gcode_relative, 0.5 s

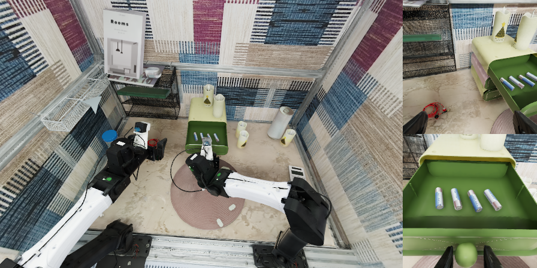R 344 1 197, 94 0 -34, 1 -100 2, 33. L 329 216 291, 94 -26 -22, -26 -96 0, 86. Camera -99 6 817, 66 3 -75, 7 -100 1

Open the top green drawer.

T1 G91 G1 X-11.2 Y-2.9 Z5.3 A-1.0 B0.3 C-0.3 S46.6
T2 G91 G1 X56.9 Y-80.9 Z16.2 A0.2 B0.0 C-8.4 S86.4
